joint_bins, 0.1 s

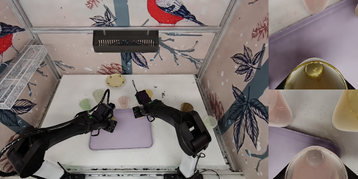R joints 31 103 68 -25 6 11, 380 -98 64, 45 16 -88, 32 -95 -1, 71. L joints -38 88 51 -24 -6 -11, 295 96 67, 44 -20 -88, -43 -90 0, 71. Camera -113 -54 881, 64 0 -77, 0 -100 0

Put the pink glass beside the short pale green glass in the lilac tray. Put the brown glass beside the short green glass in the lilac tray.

128 128 128 128 128 128 125 128 128 128 128 128 128 124
